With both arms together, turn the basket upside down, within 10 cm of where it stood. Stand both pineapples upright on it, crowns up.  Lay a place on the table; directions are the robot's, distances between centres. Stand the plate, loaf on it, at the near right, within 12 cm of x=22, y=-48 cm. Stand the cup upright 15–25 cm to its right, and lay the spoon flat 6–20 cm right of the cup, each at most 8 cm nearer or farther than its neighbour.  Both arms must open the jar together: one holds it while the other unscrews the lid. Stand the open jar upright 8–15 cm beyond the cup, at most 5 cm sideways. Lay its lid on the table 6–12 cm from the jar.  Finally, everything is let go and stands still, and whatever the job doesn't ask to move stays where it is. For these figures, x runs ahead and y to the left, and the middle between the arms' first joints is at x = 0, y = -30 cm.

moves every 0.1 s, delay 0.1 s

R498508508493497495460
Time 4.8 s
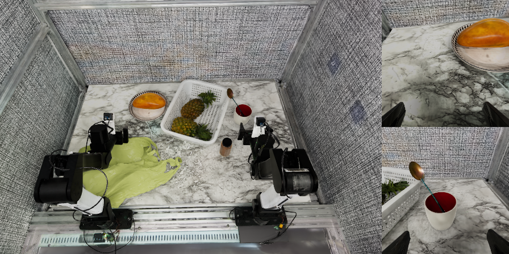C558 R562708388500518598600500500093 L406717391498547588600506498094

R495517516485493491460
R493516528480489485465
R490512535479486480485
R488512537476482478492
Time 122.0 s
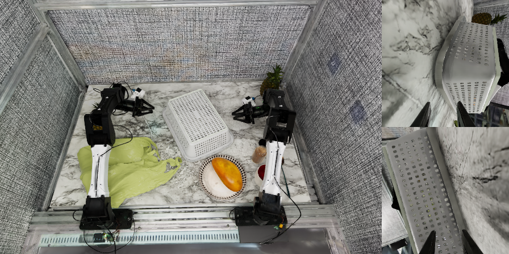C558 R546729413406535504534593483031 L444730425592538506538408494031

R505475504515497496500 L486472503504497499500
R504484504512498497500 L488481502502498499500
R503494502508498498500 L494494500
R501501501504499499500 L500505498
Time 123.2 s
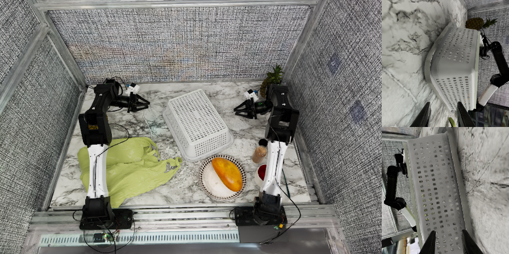C558 R548722415408537507537593499031 L439722426593537510537408493031

hold
L500498501
L500498501
L500498501
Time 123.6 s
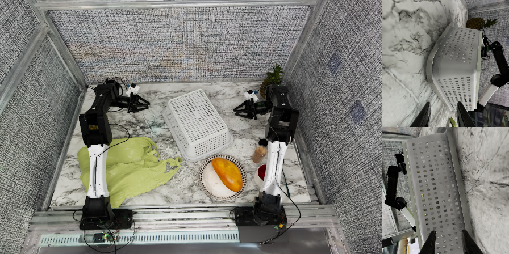C558 R548722415408537507537593498031 L439722426593537510537407493031

L500498500
L500498500
hold
hold
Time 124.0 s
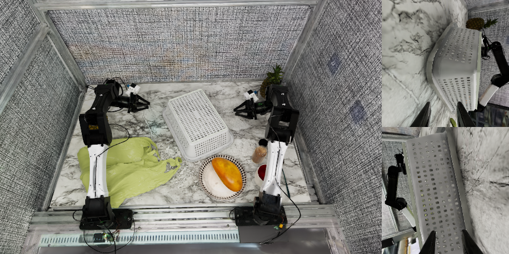C558 R548722415408537507537593497031 L439722426593537510537408492031

hold
R508493508508502496540 L486497494500499508540
R516487516516505491540 L473495488499499517540
R525473523523508487540 L458488484501499526540
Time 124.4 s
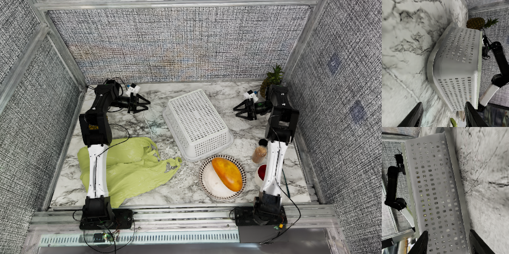C558 R548723415408538508538592498060 L439723426592538509539408493060

R534459530529511483523 L444476483504499532523
R541452536533514480514 L432467481507499537513
R544455537534517478500 L427466478507499540500
R545465537533519478500 L426469476506499542500
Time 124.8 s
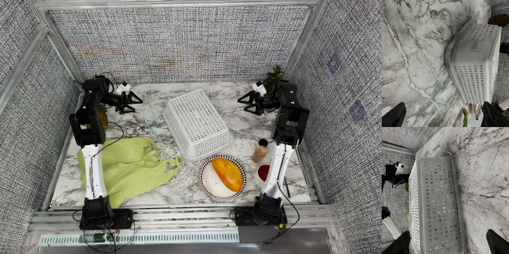C558 R556712420416546527551585515092 L424718422578561513562422491092

R546471538532520477500 L425475475504499543500
R548477540532522477500 L423482476502498543500
R549478539533523476500 L421486477500496543500
R550478537533524476500 L424495479498494539500
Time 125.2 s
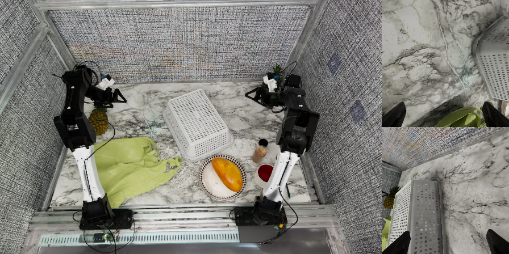C558 R567707425433551553570568522092 L404709418550584520587452488092

R551476537534525476500 L428500483496492535500
R552473537536525475500 L437507488495491529500
R551472534536525475500 L444510493495490524500
R550469532537525475500 L455510495496491519500
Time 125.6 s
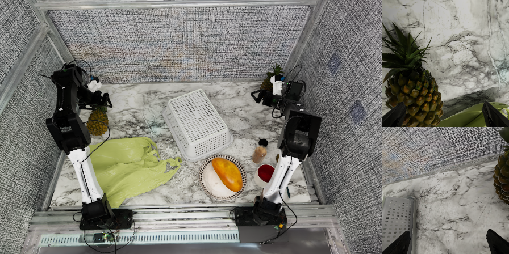C558 R578710431456548576586548520092 L386710413523596519597478495092

R550466529538525476500 L463511496496491515500
R547465526539524476500 L475510497496493510500
R543471523538523478500 L483508497497495507500
R536483518534520481500 L488508497497496505500
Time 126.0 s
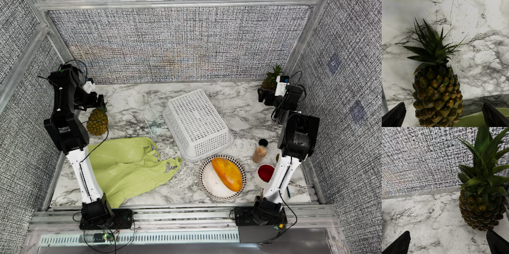C558 R588706437481530594596524512092 L378711413511598518599489501092

R530491514530517483500 L489508497497497504500
R523491510527514485500 L490508497497497504500
R518488508525512486500 L491508497497497503500
R514488506520509488500 L490508497497497503500
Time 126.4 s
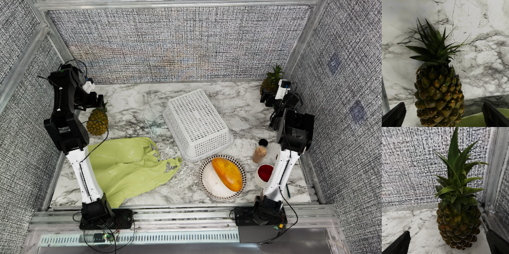C558 R596709441497511599599511502092 L378711413510598518599490501092

R511491504516508490500 L492507497497497503500
R509490504513506492500 L494507498498498502500
R507488504511505493500 L496504499
R505487504509503495500 L499502499
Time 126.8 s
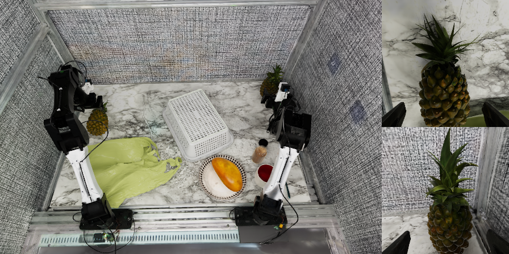C558 R598711442503502600600505497092 L376712412507598516600492504092

R504487504508503495500
R504489504508503496500
R504489504507503496500
R503491503506502497500 L501498501
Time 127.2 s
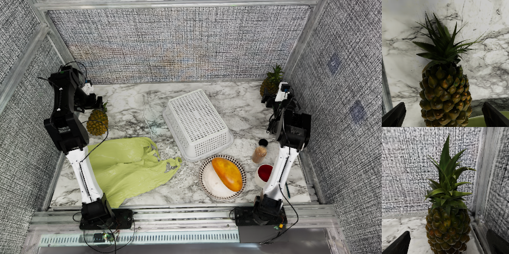C558 R599709442504499600600503496092 L375713412507599515600493504092

R501494501504501498500 L501498500
R499496501503500499500 L501498500
hold
hold
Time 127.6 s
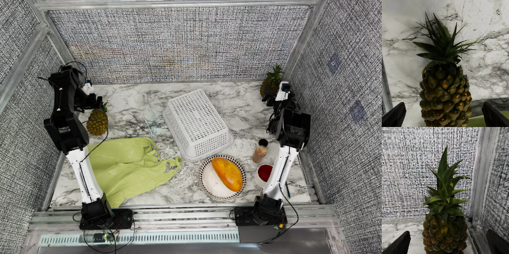C558 R600707443505494600600501495092 L375713412507599515600493504092

hold
hold
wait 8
R500507508 L498502503501495501500
R500512516 L496505505502490502500
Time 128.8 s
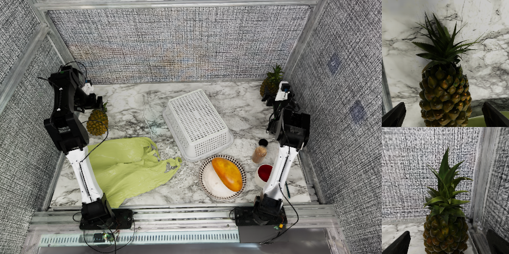C558 R600707443505493600600501495092 L375713412507599516600492504092

R500516524 L496512507503487502500
R499519527 L496515508504485503500
R500517525 L497515509505489503500
R502513523 L497513511506492504500
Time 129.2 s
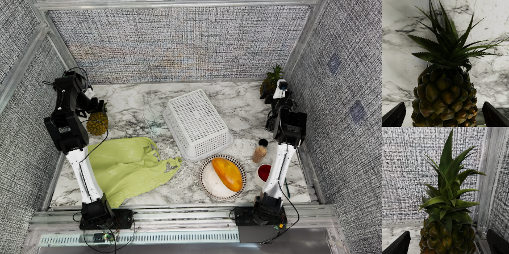C558 R599711451504492600600500496092 L375722411507599513598491515092

R503511519497502500500 L497510512506495504500
R503510517498502500500 L497509511505497504500
R502509513 L498505508504498503500
R502509511 L500506504502499503500
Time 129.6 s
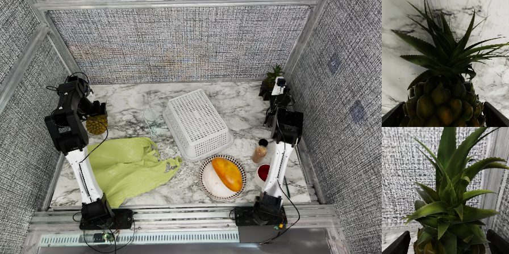C558 R600713457504492600600501496092 L375728412506599515598491520093

R502508506 L500503502
R502505503
R501504501
R501503500
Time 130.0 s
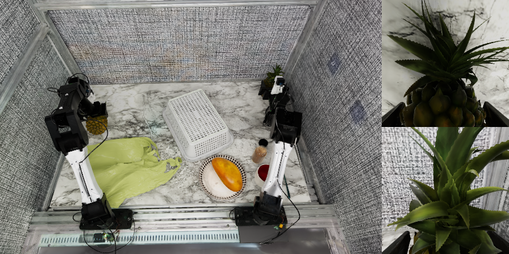C558 R600714459504493600600501496092 L375730413505598517597491521093

R501503500
R501502500 L500498501
R501502500 L500498501
L500498500
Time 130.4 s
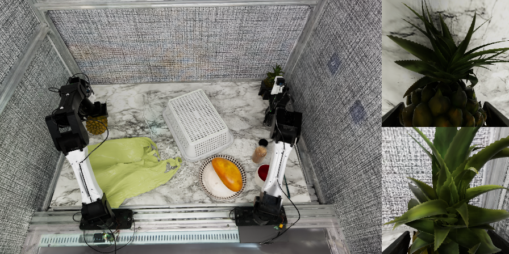C558 R600715459505493600600501495092 L375730413504599516598493521093

L500498500
L500498500
L500497501
L500498500
L500498500
L500498500
L500498500
L500498500
L500498500
L500498500
L500498500
L500498500
hold
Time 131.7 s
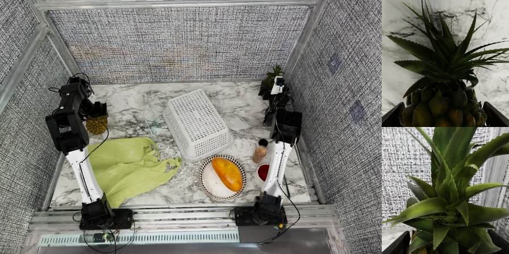C558 R600715459505494600600500495092 L375730413503599516598493521093

hold
hold
hold
hold
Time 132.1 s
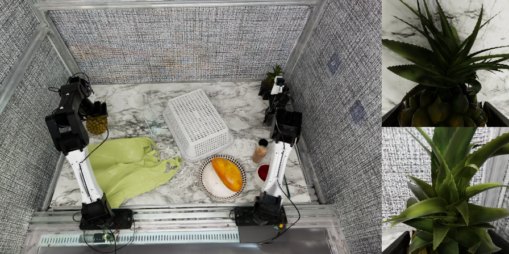C558 R600715459505494600600500495092 L375729413503599517598493521093

hold
R499500500500500500472 L500501500499500500471
R499500500500500500472 L500501500499500500471
R500500500500500500480 L500500501500500500476
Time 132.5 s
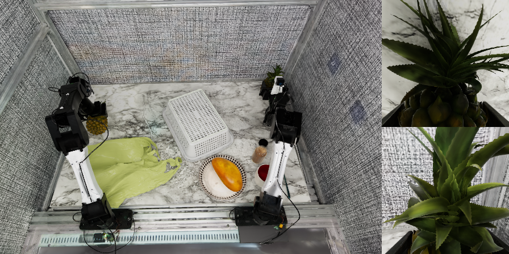C558 R600715459505494600600500495084 L375729413503599517598493521089

R500500500500500500482 L500500502500500500476
R500500500500500500482 L500500502500500500476
R500500500500500500482 L500500502
L500500502
L500502502
